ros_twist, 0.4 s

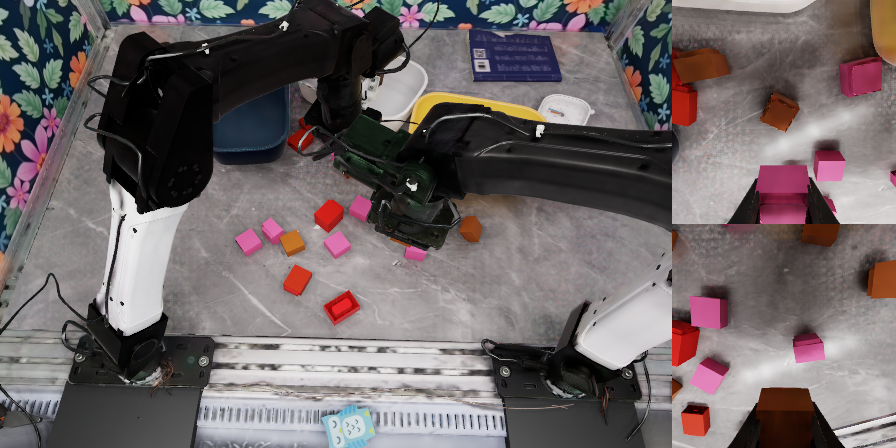R 178 -71 102, 18 -3 -98, -37 -93 -4, 31. L 334 20 94, 8 -5 -100, -46 -89 1, 31. Camera -133 20 693, 48 2 -88, 3 -100 0

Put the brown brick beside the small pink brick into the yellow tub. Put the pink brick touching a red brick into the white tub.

right_twist: {linear: {x: 0.104, y: -0.073, z: 0.007}, angular: {x: 0.00, y: 0.00, z: 0.06}}
right_gripper: {position: 0.019}
left_twist: {linear: {x: 0.098, y: -0.027, z: 0.085}, angular: {x: -0.13, y: -0.21, z: -0.04}}
left_gripper: {position: 0.019}
